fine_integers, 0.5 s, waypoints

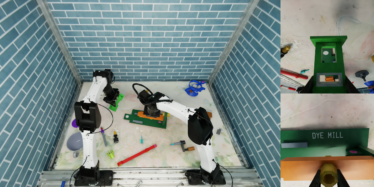R 354 -25 98, 26 -5 -96, -20 -98 0, 26. L 419 214 148, -4 -26 -97, 95 -31 4, 46. Camera -126 62 903, 64 -1 -77, -1 -100 1
35445,-2498,9822,30715,-3139,4210,2592,41872,21408,14775,23908,17173,-2763,4603

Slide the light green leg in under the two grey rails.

35313,-2303,9764,30734,-3107,4147,1195,39919,16701,12285,20269,16165,-7279,3152
